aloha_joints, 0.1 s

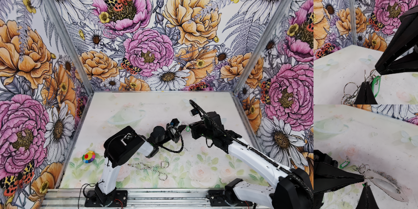R joints 27 69 46 -16 -5 0, 315 -131 170, 65 42 -63, 50 -86 -5, 1. L joints -46 118 47 70 14 -1, 329 -99 139, 50 -86 -1, -86 -50 1, 2. Camera -138 58 886, 65 0 -76, 0 -100 0
[-0.806, 2.062, 0.826, 1.230, 0.240, -0.016, 0.02, 0.465, 1.210, 0.795, -0.283, -0.086, 0.008, 0.01]

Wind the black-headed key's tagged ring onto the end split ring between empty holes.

[-0.806, 2.062, 0.826, 1.230, 0.240, -0.016, 0.00, 0.445, 1.222, 0.805, -0.285, -0.123, -0.027, 0.00]
